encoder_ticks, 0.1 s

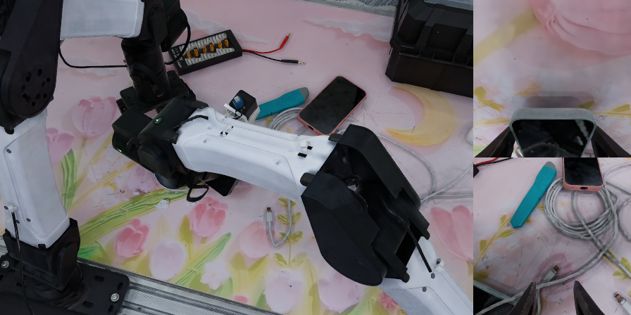R joints 70 141 119 -70 44 95, 260 102 65, 62 -25 -74, -40 -92 -3, 36. L joints -8 107 69 -55 4 -52, 310 251 33, -8 -8 -99, 70 -71 -1, 74. Camera -126 -15 720, 50 15 -85, 26 -96 -1
2849,3651,3406,1254,2544,3127,36,1960,3270,2835,1419,2088,1459,74

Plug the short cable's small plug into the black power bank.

2842,3710,3502,1161,2521,3177,36,1960,3270,2835,1419,2088,1459,32
